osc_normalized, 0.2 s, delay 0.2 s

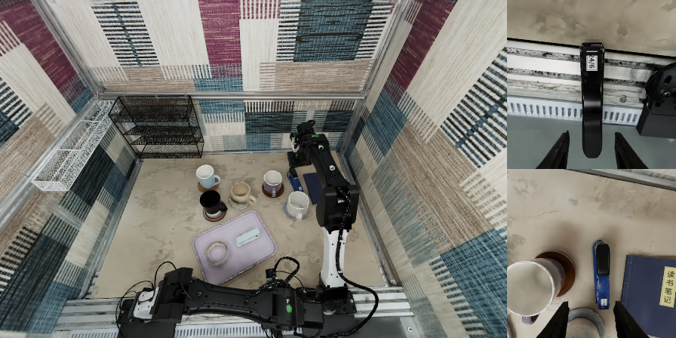R 518 -262 168, 40 8 -91, 19 -98 -1, 43. L -32 -120 93, 8 1 -100, 11 -99 0, 43. Camera -103 -59 901, 63 -1 -78, -4 -100 -1

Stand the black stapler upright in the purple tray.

[0.000, 0.000, 0.000, 0.000, 0.000, 0.000, 0.05, 0.025, 0.018, -0.174, 0.021, 0.007, -0.001, -0.24]
